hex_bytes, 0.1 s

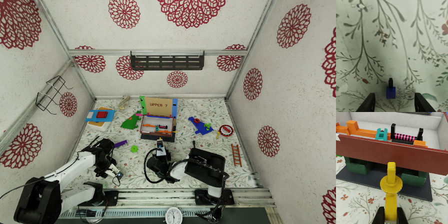R -44 803 392, -9 30 95, 99 -4 10, 12. L -342 853 263, -1 100 -1, -49 -2 -87, 46. Camera 879, 0 77 64, 100 0 0

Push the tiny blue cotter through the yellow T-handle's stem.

800800800800800800FF380380382180080080080C
